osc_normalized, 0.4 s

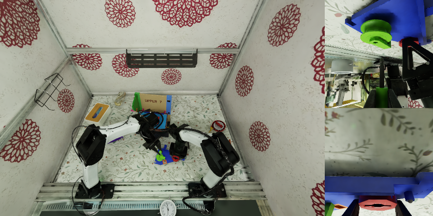R 178 -148 30, -22 11 -97, -28 -96 -5, 42. L 178 -46 118, -48 -53 -70, 67 -73 9, 13. Camera -130 -64 879, 64 0 -77, -1 -100 0

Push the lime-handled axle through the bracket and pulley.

[0.000, 0.000, 0.000, 0.000, 0.000, 0.000, 1.00, -0.004, 0.005, -0.007, 0.002, -0.001, 0.007, 1.00]
